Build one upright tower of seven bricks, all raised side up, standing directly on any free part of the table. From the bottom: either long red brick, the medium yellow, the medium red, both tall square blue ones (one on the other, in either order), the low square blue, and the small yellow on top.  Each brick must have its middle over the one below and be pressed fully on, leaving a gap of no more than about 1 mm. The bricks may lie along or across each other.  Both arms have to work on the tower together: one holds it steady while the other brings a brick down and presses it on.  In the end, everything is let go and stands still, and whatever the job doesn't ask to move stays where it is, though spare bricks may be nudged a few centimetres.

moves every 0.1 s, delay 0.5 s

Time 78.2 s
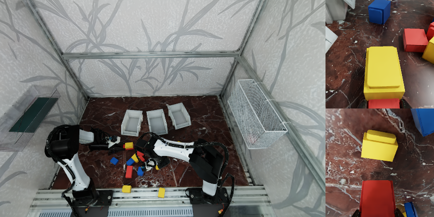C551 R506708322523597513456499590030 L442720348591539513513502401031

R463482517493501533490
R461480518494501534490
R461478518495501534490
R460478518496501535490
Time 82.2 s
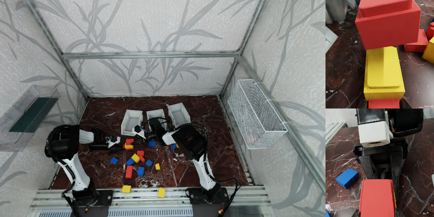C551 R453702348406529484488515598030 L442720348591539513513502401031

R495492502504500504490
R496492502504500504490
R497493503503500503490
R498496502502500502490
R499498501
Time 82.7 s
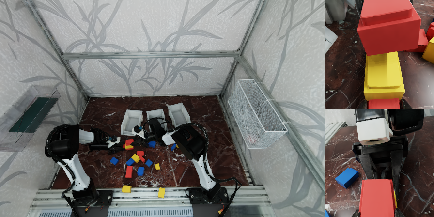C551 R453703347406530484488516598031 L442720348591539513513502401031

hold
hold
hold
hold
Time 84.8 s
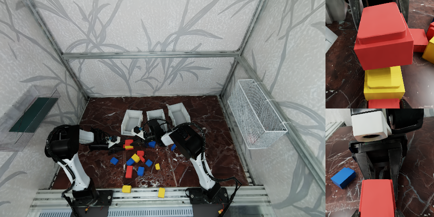C551 R451706348406529484488515598031 L442720348591539513513502401031

R498499501
R498499500
R498500500
hold
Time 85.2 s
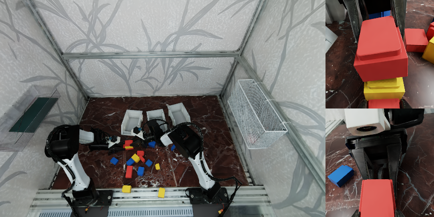C551 R451708348406529483488516598031 L442720348591539513513502401031

R499500500
R499501500
R499502500
R499502500500499500490
R499502500
R499502499
R499502499
R499502499
R500502499
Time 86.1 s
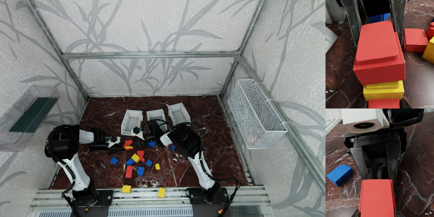C551 R450708349406529483488516598031 L442720348591539513513502401031

R500502498
R501502498
R501502498
R500502498
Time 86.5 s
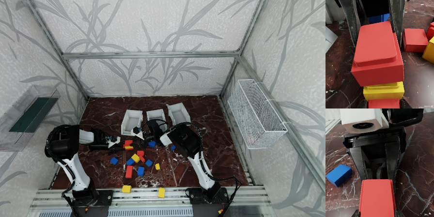C551 R450708349406529483488516598031 L442720348591539513513502401031

R500502498
R501501498
R501502498
R501502498
R501502499
R501501499
R501502499
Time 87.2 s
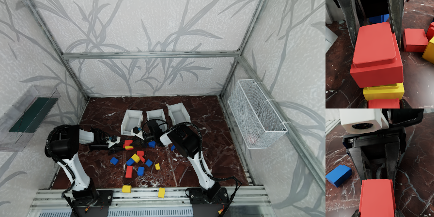C551 R450708349406529483487516598031 L442720348591539513513502401031

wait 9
R502506497498500498490
R503510494496500497490
R504513492495500496490
R505516490494500495490
R505517489494499495490
R505517488493499495490
R506518483492498495490
R506519478491496495490
R505518478491496495490
R504516480491497495490
R503516480491496495490
R501515479491496495490
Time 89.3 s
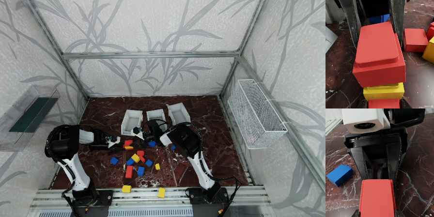C551 R450708349406528482486515598031 L442720348591539513513502401031

R501515480491496495490
R501515480491496495490
R501515480491496495490
R501515480491496495490
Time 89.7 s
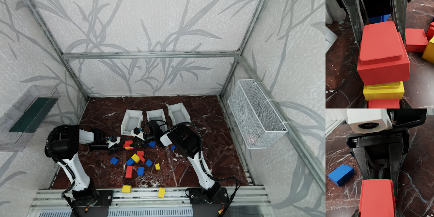C551 R450708348405527482486514598031 L442720348591539513513502401031

R501517485494498490490
R501518490498499486490
R502522490500500484490
R504526491503502483490
R506529493505503486490
R508533495506504487490
R509536497505505488490
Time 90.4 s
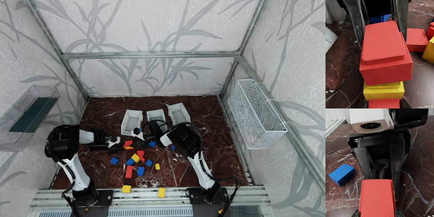C551 R450708348406528482485514598031 L442720348591539513513502401031

R511538498504507487490
R512541497500508484490
R513544497496509481490
R513544497495509481490
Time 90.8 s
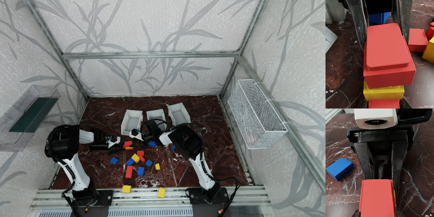C551 R450709347408535483484506599031 L442720348591539513513502401031

R514544497494508482490
R514544498493508482490
R515543498492508483490
R512534499494507487490
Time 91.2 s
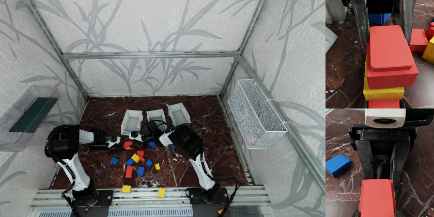C551 R450709347408536486484498599031 L442720348591539513513502401031

R508525501495506492490
R504514503497505495490
R500503504498504497490
R501504504498504497490
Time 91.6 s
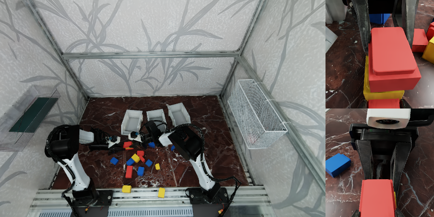C551 R449709347408537487484496599031 L442720348591539513513502401031

R501505505498504496490
R501505505498504496490
R501505505498504496490
R501505505498504497490
R501505505498504497490
R501505505498504497490
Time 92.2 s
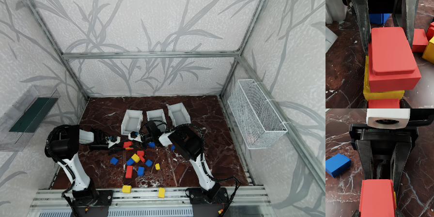C551 R449709347408537487484496599031 L442720348591539513513502401031

R501505505499504497490
R501503502499502498490
R500500500500500500490
R500496500
R500492500
R500488501
R500483502
R500479502
R499476504
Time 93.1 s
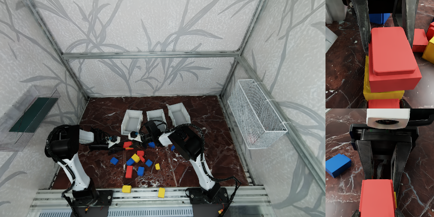C551 R449709347408537486484497599031 L442720348591539513513502401031

R500477506498503504490
R501478508494504507490
R502479510490506510490
R502480510488506513490
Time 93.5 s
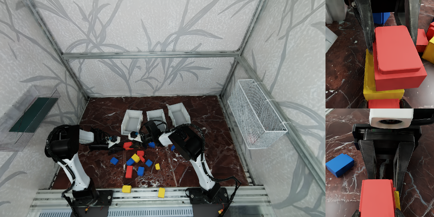C551 R450709346409538484483499599031 L442720348591539513513502401031

R500480511492505512490
R499480512498504510490
R498480511502503508490
R498480510504502507490
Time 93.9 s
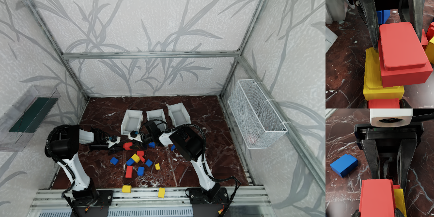C551 R451709345409539483484507599031 L442720348591539513513502401031

R498481510505502507490
R498481510506501507490
R498483510506501507490
R498485508505501506490
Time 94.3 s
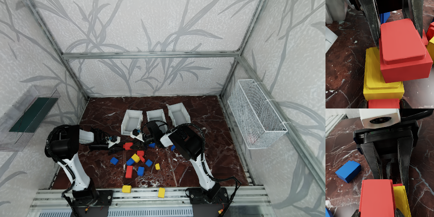C551 R451708344407533482488519597031 L442720348591539513513502401031

R498488505504500504490
R498492502503500502490
R499495501
R499495501
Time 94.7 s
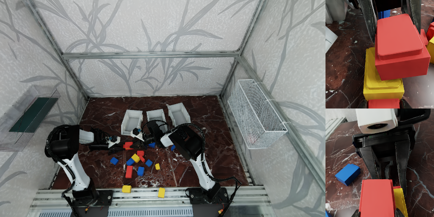C551 R451707346406531483488519598031 L442720348591539513513502401031

R499496501
R499496501
R499496501
R499496501
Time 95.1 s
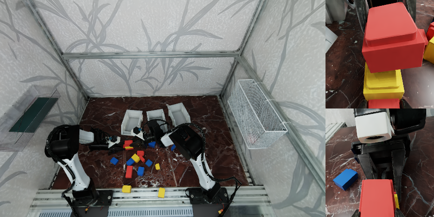C551 R451705347405528484488516598031 L442720348591539513513502401031

R499496501
R499496501
R499496501
R499496501
R499498501
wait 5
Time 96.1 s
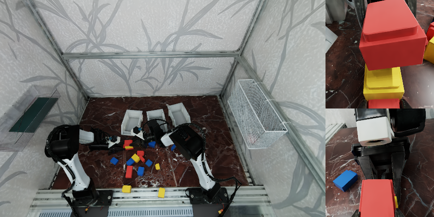C551 R451704347405528484488515598031 L442720348591539513513502401031

hold
R499503502
R498506504
R497508505
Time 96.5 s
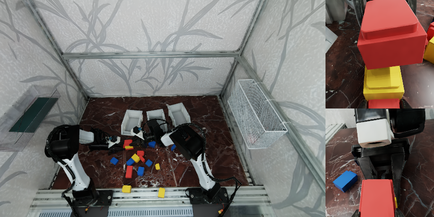C551 R451703347405528484488515598031 L442720348591539513513502401031

R497512505
R499516503498500498490
R500521501496500497490
R501523500496500497490
R502523499496500497490
R502522499496500497490
R502521499496500497490
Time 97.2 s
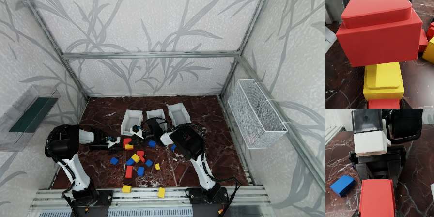C551 R449701349405526485488512599031 L442720348591539513513502401031

R502521499496500497490
R502521499496500497490
R502521499496500497490
R502521500496500497490
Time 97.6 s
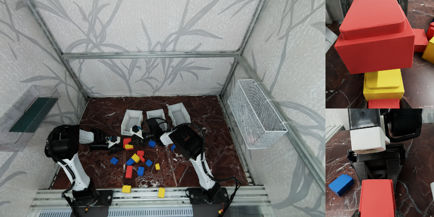C551 R449703349405527485488513598031 L442720348591539513513502401031

R502521500496500497490
R502521500496500497490
R502520499496500497490
R502520499496500497490
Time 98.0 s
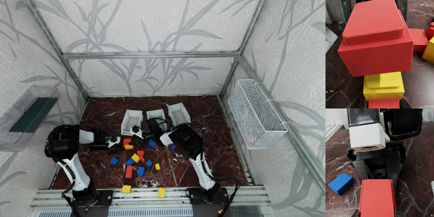C551 R449703349405527485488513598031 L442720348591539513513502401031

R502519499497500498490
R502519499497500498490
R502516499497500498490
R501507500
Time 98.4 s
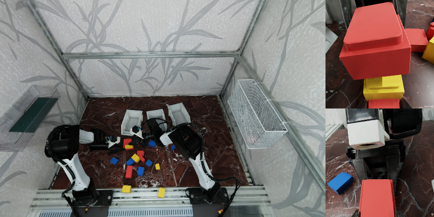C551 R449704349405527485488514598031 L442720348591539513513502401031

hold
hold
R502510492499499496490
R503519484498497491490
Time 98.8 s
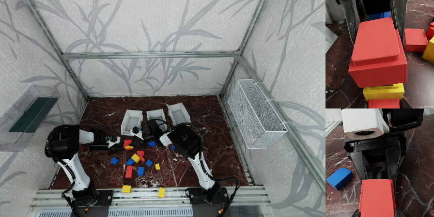C551 R449708349406529484488516598031 L442720348591539513513502401031

R504522485500498489490
R507525488502500487490
R509528491504502487490
R511531493505503487490
R512534494504504487490
R513536495504505487490
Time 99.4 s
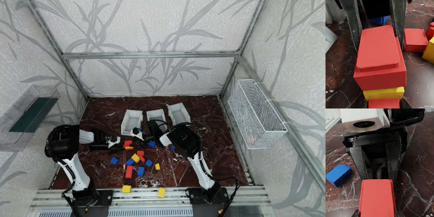C551 R449709348406530484488514598031 L442720348591539513513502401031

R515539495500506484490
R516542494496507481490
R516542494494508481490
R515541494493507481490
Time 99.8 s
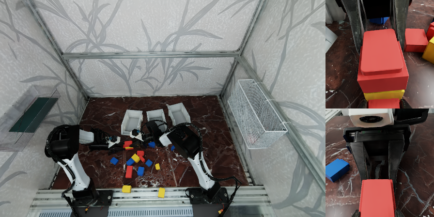C551 R449710348407532485486505599031 L442720348591539513513502401031

R516541494493507482490
R516541494493507483490
R512531496495506488490
R509521497497504493490
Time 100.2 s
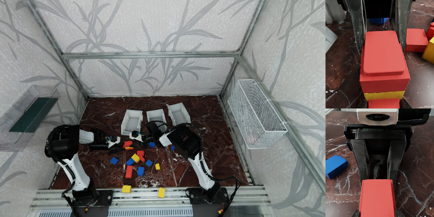C551 R449710348407534487486499599031 L442720348591539513513502401031

R506511499497503495490
R501500500499502498490
R501500498499502498490
R500501499499502497490
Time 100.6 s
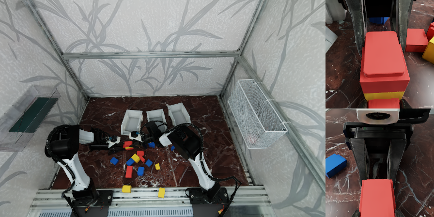C551 R449710348407535488487498599031 L442720348591539513513502401031

R501501499499502497490
R501501499499502497490
R501501499499502497490
R501501499499502497490
R501501500499502497490
R502501501499502498490
R502501501
R501501500
hold
R501501499
hold
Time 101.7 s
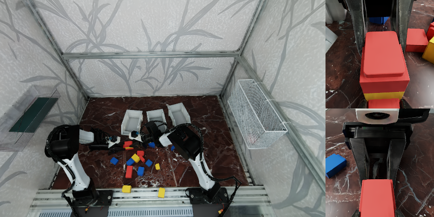C551 R449710348407536489487499599031 L442720348591539513513502401031

hold
R501501498
R501501498
hold
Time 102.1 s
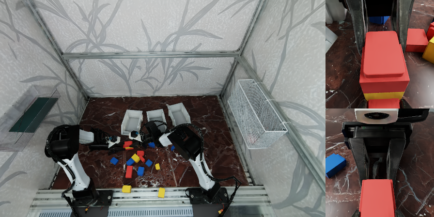C551 R449710348408537489488499599031 L442720348591539513513502401031

hold
hold
hold
hold
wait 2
